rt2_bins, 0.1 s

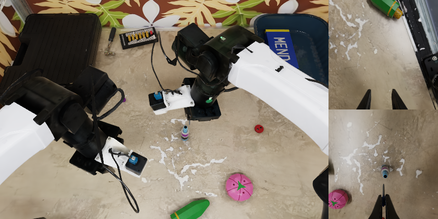R 300 -14 150, -4 21 -98, 98 19 0, 5. L 175 161 160, -12 -25 -96, -91 41 0, 30. Camera 18 24 703, 47 5 -88, 3 -100 -4

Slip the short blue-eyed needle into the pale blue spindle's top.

0 128 128 125 128 128 128 255 128 128 128 128 128 128 174
